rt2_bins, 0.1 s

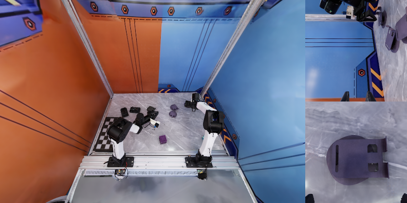R 523 -356 63, 55 -12 -83, -26 -97 -4, 93. L 368 16 147, 56 -83 -2, -2 1 -100, 19. Camera -114 55 885, 64 0 -76, 0 -100 0

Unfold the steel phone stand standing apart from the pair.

0 136 126 124 128 128 129 0 128 128 128 128 128 128 206
